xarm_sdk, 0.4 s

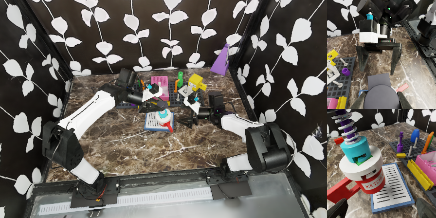R 283 -115 149, 29 90 -33, 94 -33 -10, 90. L 270 -14 254, -10 -88 -46, -99 14 -6, 36. Camera -160 3 880, 55 -4 -84, -9 -100 -1
right.set_servo_cartesian([283.1, -114.7, 148.8, -163.4, -70.0, 54.9])
right.set_gripper_position(850)
left.set_servo_cartesian([269.9, -13.6, 254.2, -172.9, -62.4, -104.6])
left.set_gripper_position(338)

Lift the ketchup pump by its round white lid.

right.set_servo_cartesian([246.1, -109.1, 164.6, -170.3, -76.3, 72.1])
right.set_gripper_position(847)
left.set_servo_cartesian([244.1, -24.3, 248.3, -181.8, -64.4, -108.9])
left.set_gripper_position(0)
